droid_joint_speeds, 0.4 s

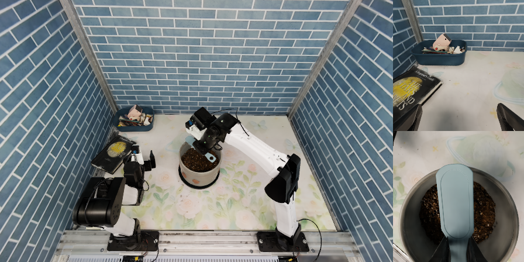R joints 47 117 122 -73 1 1, 325 34 219, 25 25 -93, 71 -70 0, 23. L joints 1 88 11 64 -6 0, 360 323 119, 97 11 -21, 10 -99 -2, 93. Camera -130 62 889, 64 -1 -77, 0 -100 2

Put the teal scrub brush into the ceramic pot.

[0.00, -0.10, -0.42, 0.32, 0.00, 0.00, 0.90, 0.00, 0.00, 0.00, 0.00, 0.00, 0.00, 0.00]
